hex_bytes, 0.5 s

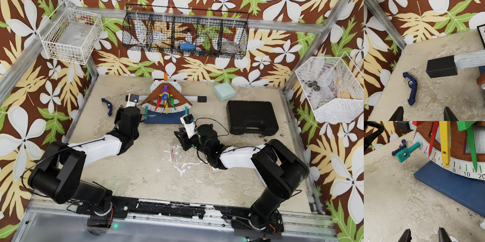R 7 764 472, -68 36 64, 72 17 67, 29. L -229 716 561, -30 29 91, 88 44 15, 43. Camera 876, 2 82 57, 100 -3 0

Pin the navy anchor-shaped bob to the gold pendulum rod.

6436A978F56167F8DAB2667F646A248265FC5B28A4
